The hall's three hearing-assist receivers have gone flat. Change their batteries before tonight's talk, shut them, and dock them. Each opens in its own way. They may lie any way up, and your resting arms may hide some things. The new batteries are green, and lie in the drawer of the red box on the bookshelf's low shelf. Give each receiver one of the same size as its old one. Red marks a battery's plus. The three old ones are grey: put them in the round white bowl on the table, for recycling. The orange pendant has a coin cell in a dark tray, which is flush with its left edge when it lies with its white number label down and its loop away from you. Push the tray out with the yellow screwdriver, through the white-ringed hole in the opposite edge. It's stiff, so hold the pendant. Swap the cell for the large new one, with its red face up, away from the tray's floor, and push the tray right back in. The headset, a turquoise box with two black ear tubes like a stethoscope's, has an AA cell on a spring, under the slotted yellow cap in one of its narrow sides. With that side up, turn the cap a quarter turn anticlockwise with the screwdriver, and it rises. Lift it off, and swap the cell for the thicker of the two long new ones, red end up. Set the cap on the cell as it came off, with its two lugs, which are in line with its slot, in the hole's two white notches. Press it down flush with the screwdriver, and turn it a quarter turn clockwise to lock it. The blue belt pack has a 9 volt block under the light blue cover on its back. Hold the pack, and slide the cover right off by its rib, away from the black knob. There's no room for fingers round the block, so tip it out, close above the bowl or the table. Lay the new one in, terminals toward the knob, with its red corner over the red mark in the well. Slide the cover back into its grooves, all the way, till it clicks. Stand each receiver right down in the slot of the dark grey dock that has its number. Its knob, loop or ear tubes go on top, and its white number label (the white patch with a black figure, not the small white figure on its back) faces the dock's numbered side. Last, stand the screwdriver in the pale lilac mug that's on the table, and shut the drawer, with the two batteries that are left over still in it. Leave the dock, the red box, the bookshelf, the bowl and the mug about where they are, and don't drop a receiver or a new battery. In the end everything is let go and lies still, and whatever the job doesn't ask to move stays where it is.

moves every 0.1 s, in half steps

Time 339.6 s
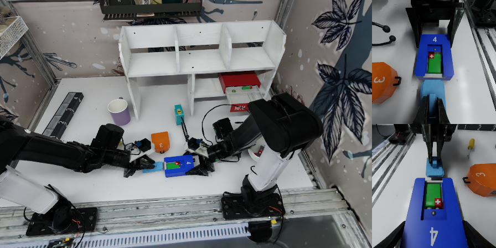C550 R494674349412546489488501599070 L465669347581557510513499401008

L500492496500506496493
L500494496
L500496496
L500496498
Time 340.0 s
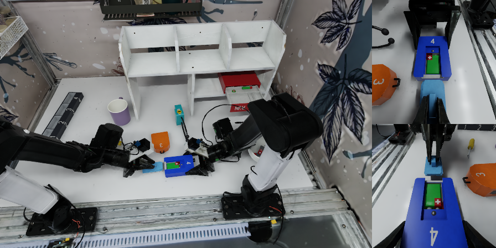C550 R494674349412546489488501599070 L465668346582556509511499401008

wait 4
L506500502
L510502501500502500493
L512502503
L514502505
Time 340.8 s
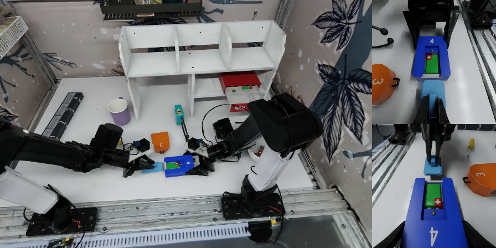C550 R494674349412546489488501599070 L465668346582556508511499401008

L516502507500502502493
L520500507
L522498509
L520500507500502500493
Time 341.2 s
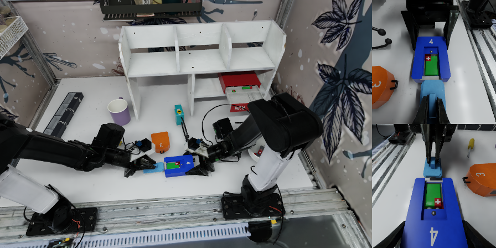C550 R494674349412546489488501599070 L466669346582557507510498400008

L518502509
L518500509500502500493
L518498509
L516496507
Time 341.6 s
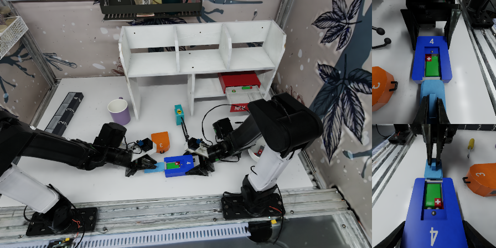C550 R494674349412546489488501599070 L467669346582557506509498400008

L514498505
L512498503
L512498503
L510498505
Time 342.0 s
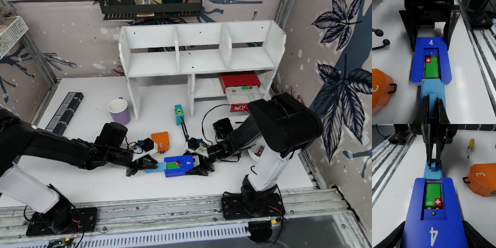C550 R494674349412546489488501599070 L468669346582557505508498400008

L506498504
L504498504
L502498502
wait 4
L506498506504496500493
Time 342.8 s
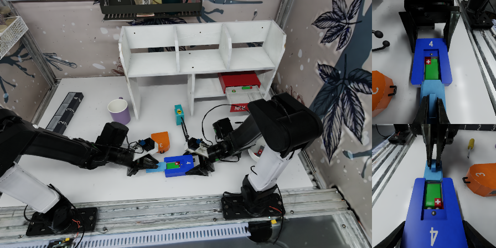C550 R494674349412546489488501599070 L469669346582557505508498400008

L512498509506494500493
L515496511506492500493
L517496511506490500493
L521498511504492500493
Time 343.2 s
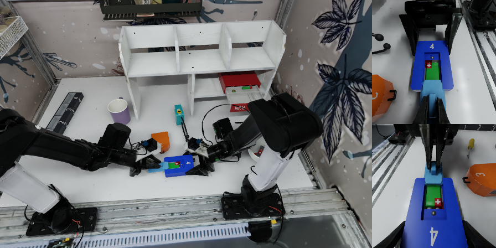C550 R494674349412546489488501599070 L471669347582557508510500400008

L527498512502494500493
L533498512
L533498512
L531500512
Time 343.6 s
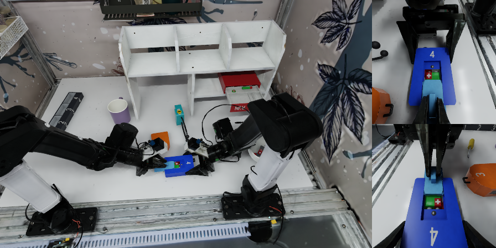C550 R494674349412546489488501599070 L477669347582557509510500401008

L531500512
L531500512
L530502510
L520502509
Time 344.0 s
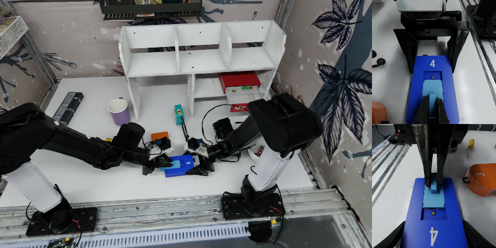C550 R494674349412546489488501599070 L482669348582557509511500401008

L518502507
L518502507
L522502507
L520504505500498502493
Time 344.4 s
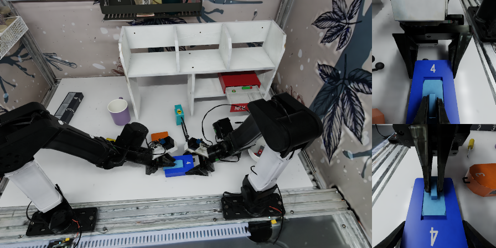C550 R494674349412546489488501599070 L485669348582557509512500401008

L518504505
L516504505
L518504505
L520504505
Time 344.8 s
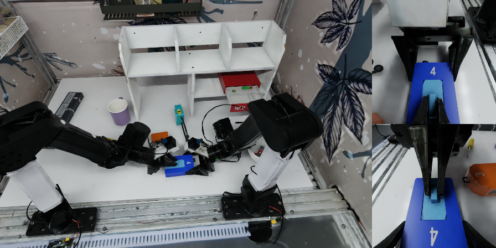C550 R494674349412546489488501599070 L486669349581557509511500401008

L518502503
L518502503
L518502503
L516502503
L516502503
L516502503
L516502503
L516502503
L506502504
L494500504500496502493
L494500504500496502525
L496500504500496500525
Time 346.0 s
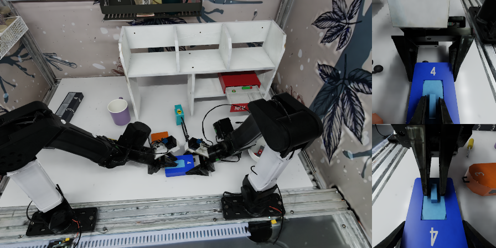C550 R494674349412546489488501599070 L486669349581558509512499401022

L496500504500498500518
L496500504
L482496497496498506500
L470490490494500508500
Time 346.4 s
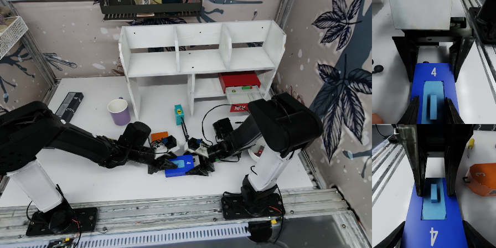C550 R494674349412546489488501599070 L485669349581558509512499401031

L464474490494500506500
L466458492498502502500
L465466488496506498500
L465478480494510494500
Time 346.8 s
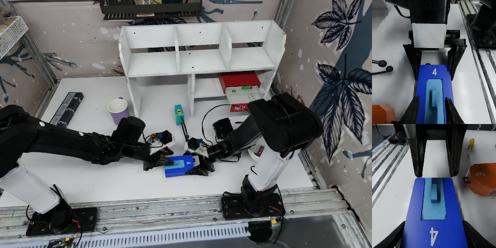C550 R494674349412546489488501599070 L483661349582556510512499401031

R502484498498500498490 L444488471492512492500
R502468496494500496490 L420492462491514489500
R504464494494500496490 L424492462493514490500
R502462500493508490490 L426486464495514488500
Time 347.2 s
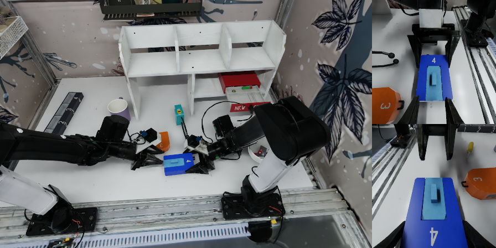C550 R494671349412547488488502599070 L474658348585551508511497401031

R502470498487516483490 L426486464497516486500
R500476496477526475490 L426490466497514486500
R500478500474534469490 L436490466497514484500
R502482504468540464490 L450492463497516484500
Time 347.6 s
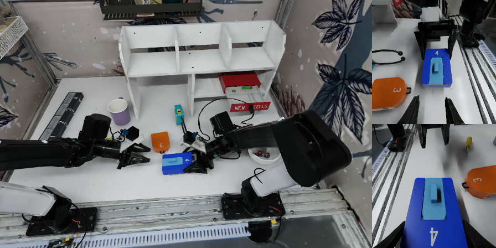C550 R493665347417554491497512599070 L463654347590543507509498400031

R504484506466544464490 L456494462495516484500
R504486508466546462490 L460494466497514486500
R504486508468546462490 L462494470499512486500
R503482510470546462490 L471500474498508492500
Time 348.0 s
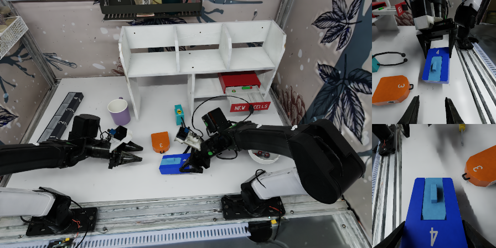C550 R492663345426567493517528594070 L457651347593536506507500400031

R505478512474546465490 L481508479498504498500
R505476512474546465490 L491512477
R507476512476546465490 L491514479496504500500
R505474512476546465490 L491514479494504500500
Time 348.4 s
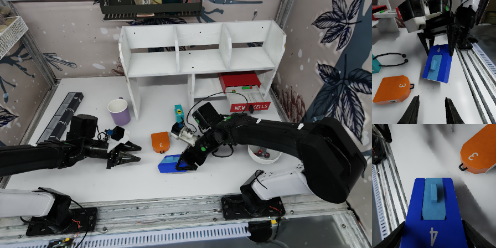C550 R491659343437577494538538584070 L456651347593535506506501400031

R505478510476546465490 L491512479494504500500
R507480510476546463490 L491512481494504500500
R508482508476544463490 L491512481494502500500
R507482510476544463490 L493510484494502500500
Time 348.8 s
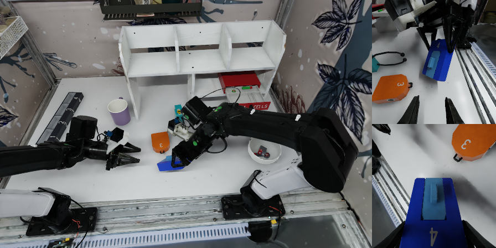C550 R489656342449585491559542569070 L456652345593535505505500400031

R508484508476544465490 L497506488
R508488506478544465490 L498500494
R508492504478542463490
R508496504478540463490
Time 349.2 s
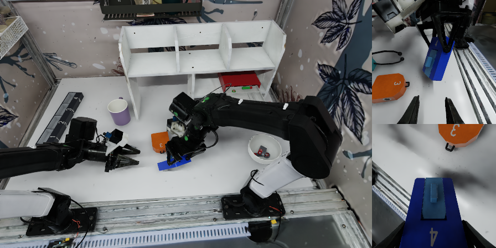C550 R488654341461591485576541550070 L455652344594535504504499400031

R508500504478540463490
R510502503478540463490
R510500501476540463490
R510500501476538463490
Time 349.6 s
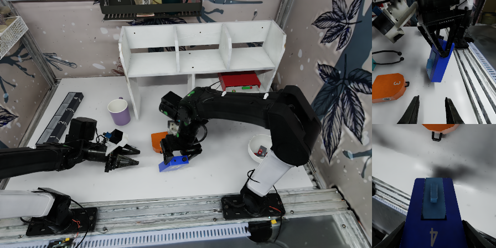C550 R486655341472593477589534529070 L455652344594535504504499400031

R512500499476538461490
R512500495474536461490
R515500489472536460490
R515498489470536460490
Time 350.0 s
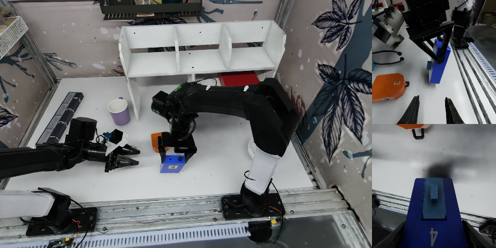C550 R484656341481593469597522508070 L455652344594535504504499400031

R517498487470538460490
R515498489470536462490
R515498489470536460490
R519496491478526469490
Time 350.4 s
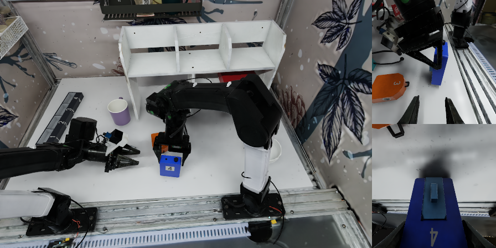C550 R482657340487590459599509489070 L455652344594535504504499400031

R524494493485516477490
R531490492491508483490
R531490492495504486490
R528492494497502486490
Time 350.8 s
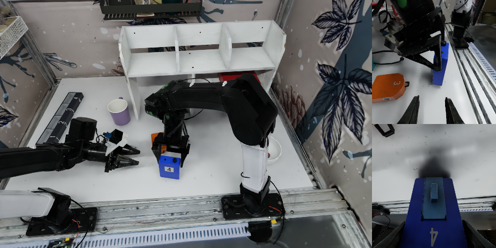C550 R482657340488589456599505485070 L455652344594535504504499400031

R528492496497502488490
R526492497497500488490
R522494499499500490490
R516496501500500494490
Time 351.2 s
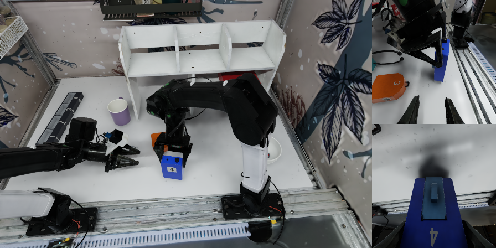C550 R484656339491588454599501484070 L455652344594535504504499400031

R510500501
R506500502
hold
hold
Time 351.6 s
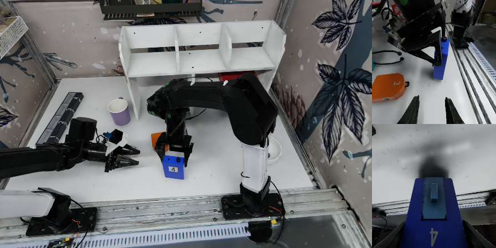C550 R485656339493589454599499483070 L455652344594535504504499400031

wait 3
R500506498
R500512498
R500516498
R498518500
R496518502
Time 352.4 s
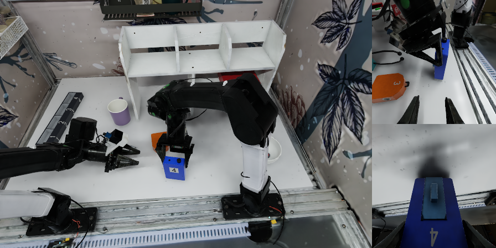C550 R486657339494589454599499483070 L455652344594535504504499400031

R496520502
R496524500
R498520500
R496516502
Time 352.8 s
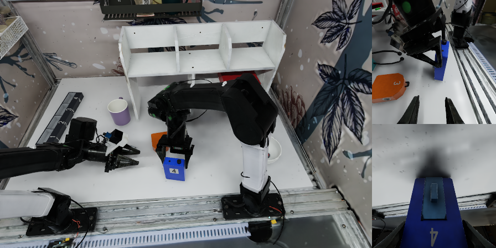C550 R486658339493589454599499483070 L455652344594535504504499400031

R496512502
R496512502
R498512502
R498512502
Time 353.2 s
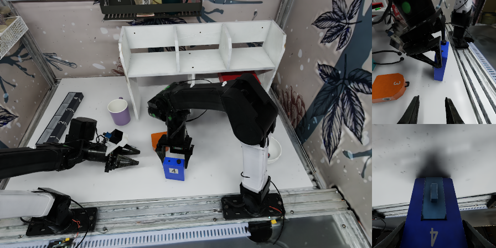C550 R485658339493589455599500483070 L455652344594535504504499400031

R498512500
R498510500
R498508500
R498508500
R498508500
R500500500
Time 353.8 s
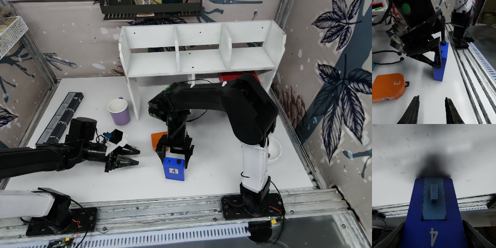C550 R485659339492589454599500483070 L455652344594535504504499400031

hold
hold
hold
R500500500500500500527 L500500502500500500527
R500500500500500500527 L500500502500500500527
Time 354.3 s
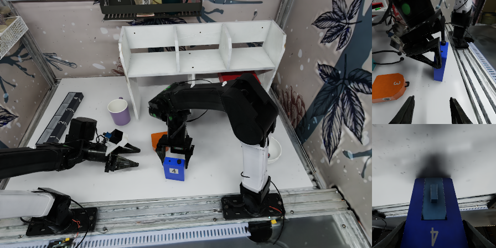C550 R485659339492589454599500483083 L455652344594535504504499400051

R500500500500500500524 L500500502500500500514
hold
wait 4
R504492506
R503482512
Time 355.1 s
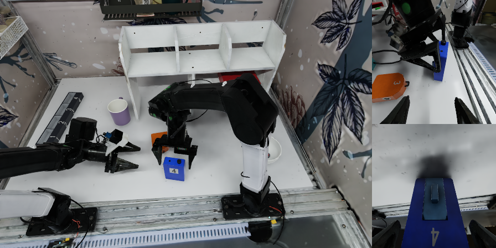C550 R485659339492589454599500483095 L455652344594535504505498400058

R505474516
R503468522
R505466522
R507468520
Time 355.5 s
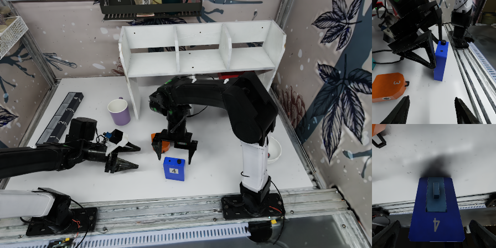C550 R485655342491589455598502483095 L455653344594535504505498400058

R509468521
R509468521
R505476524504496496500
R503486526508494496500
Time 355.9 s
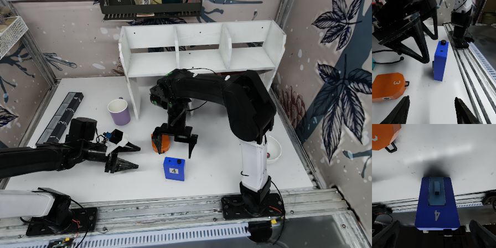C550 R485651346491589455599502483095 L455653344594535504505498400058

R492496546518486495500
R480502565528482496500
R471504583536478496500 L518500497500508498500
R471506591540476496500 L536502494500514496500
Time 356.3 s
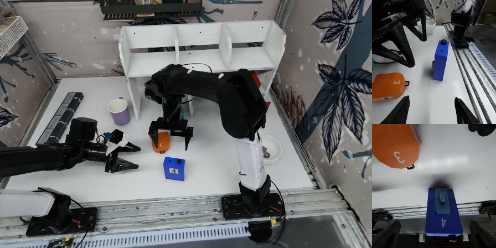C550 R482652355495593465600502491095 L456653344593535503504498400058

R469512592542476498500 L548502493500518492500
R467516590542476500500 L556494493503520490500
R463524584540478500500 L556490497505520488500
R457528582540478500500 L558484499505520486500
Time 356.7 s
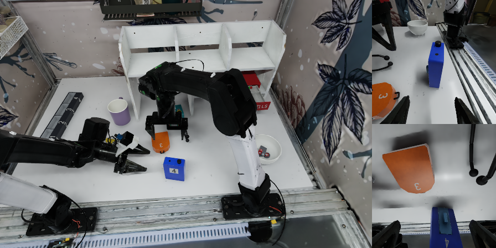C550 R478656367499598480600502501095 L463656343594534493494497400058

R465520560532484502500 L540484498505514488500
R463520554528486502500 L536484494503514488500
R463516550526488503500 L534486492501514488500
R461518552526488503500 L539490490499516490500
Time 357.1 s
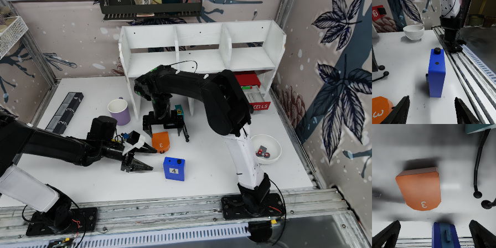C550 R475660373500600490600500507095 L469656344594531488488498401058

R468512540522490503500 L529490492498512492500
R470508536520490503500 L517486491500508492500
R470504536520492505500 L511488491500506494500
R470504534518492505500 L507492490498506496500
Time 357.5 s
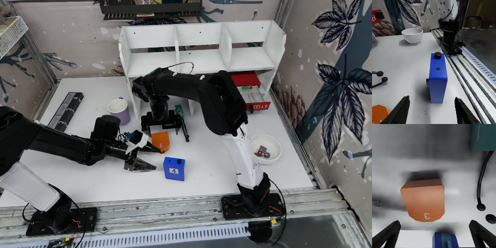C550 R473663376501600495599500511095 L471655344595528486486500401058

R470506532518494503500 L507494488496506498500
R470504530518494503500 L505496488496506498500
R470502530516494503500 L505496490
R472502531516494505500 L502498494
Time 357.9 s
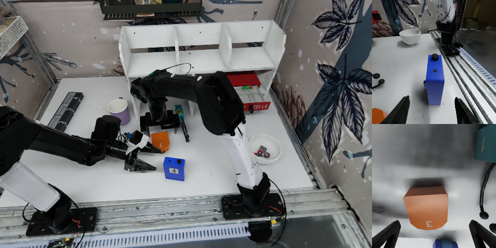C550 R472665379501600499599499513095 L471654343595527484484499401058

R474500529516494505500
R479498523514496505500
R481496517512496503500
R483496515510498503500
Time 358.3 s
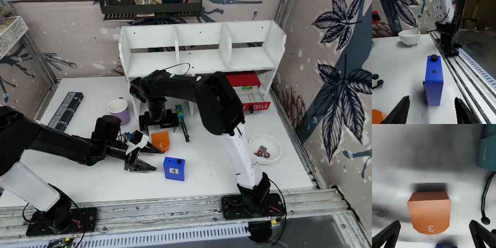C550 R470665380500600502599500514095 L472654342595527483483499401058

R485496513508498502500
R485496511508498502500
R485496511508498502500
R488496507
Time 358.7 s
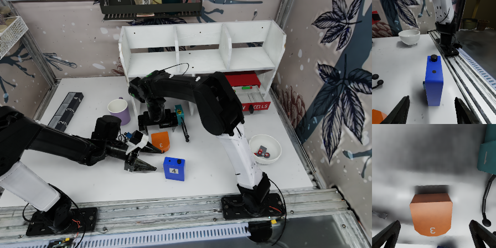C550 R469665381499600504599500515095 L472654342595527483483499401058

R492496506
R498498504
hold
hold
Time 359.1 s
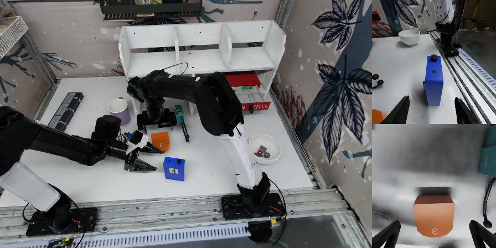C550 R468665382499600506599500515095 L472654342595527483483499401058

hold
R502514504490500497500 L514500503504498498500
R504526508482498495500 L526502505508496498500
R506538506476496495500 L536502508508494496500
R512542497472496494500 L537502516510490497500
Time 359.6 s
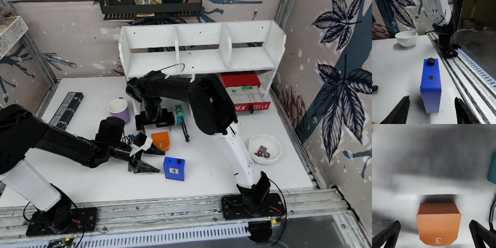C550 R466669384500600501599500517095 L475655341595526481481500402058

R517534489478498495500 L535500518510488497500
R513526485484498497500 L533498518508488498500
R511520485490498499500 L529498516506490498500
R511522485490500499500 L525502513502490500500
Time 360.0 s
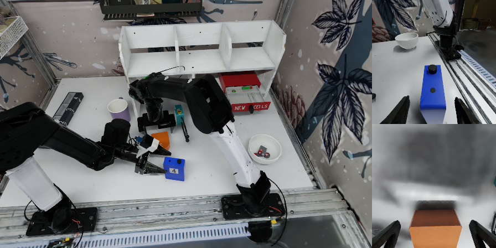C550 R467673384501600497598499518095 L481656341595526483482503402058

R511526487492500500500 L517504511500492500500
R509520486492502500500 L514508507498492502500
R509516488492502500500 L510508505498494504500
R509512488492502500500 L510510503496496504500
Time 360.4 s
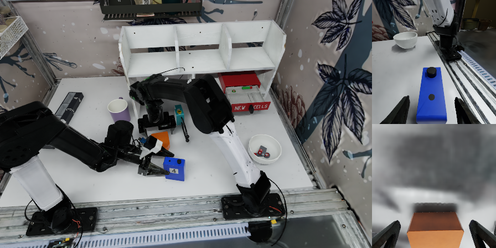C550 R468674384501600497598499518095 L482657340595526482482501402058

R509512488492502500500 L508510500496498504500
R509512488492502500500 L506512502496496504500
R511512489492502500500 L502508504498496504500
R509510488492500498500 L502504506
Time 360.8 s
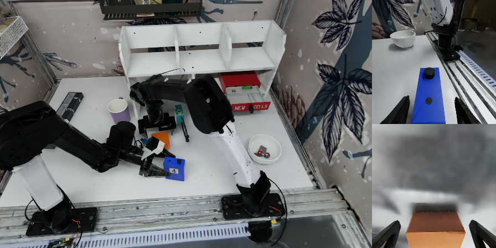C550 R468675383501600495598500518095 L484658339595526481480499402058

R506506492496500500460 L500502508500494502500
R504502496498500500460 L500504508500494502500
R504500498498500500460 L500504508500494502500
R504500498500500500460 L500504506
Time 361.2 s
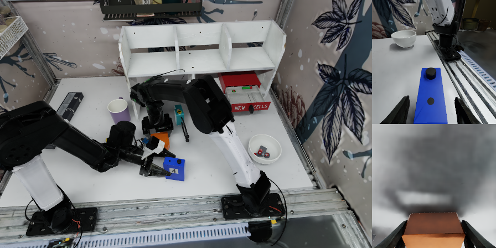C550 R468675383501600494598500518070 L484658339595527482481498402058

R504500498500500498460 L498502506
R504500498500500498460 L498502502
R504500498 L498502500500498500460
L498500500500500500460
